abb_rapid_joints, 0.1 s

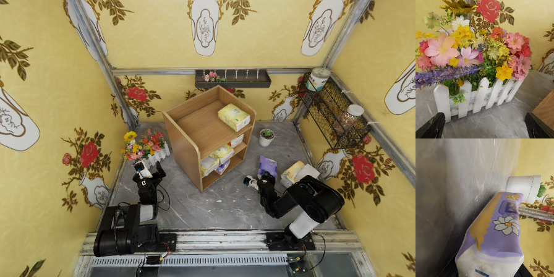R joints 30 96 9 53 43 -68, 306 -260 32, 87 -27 -40, 40 -8 92, 47. L joints 3 75 4 62 -11 -13, 323 359 125, 95 26 -15, 29 -94 20, 89. Camera -128 58 902, 63 0 -77, -1 -100 -1
T_ROB_R: MoveAbsJ [30.3,95.8,9.1,53.2,42.5,-68.5], vmax, fine, tool0;
T_ROB_R: g_MoveTo 46.9;
T_ROB_L: MoveAbsJ [2.9,74.9,4.0,62.2,-11.0,-13.4], vmax, fine, tool0;
T_ROB_L: g_MoveTo 88.8;

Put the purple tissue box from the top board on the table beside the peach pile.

T_ROB_R: MoveAbsJ [30.4,95.4,9.4,55.0,41.9,-68.5], vmax, fine, tool0;
T_ROB_R: g_MoveTo 45.5;
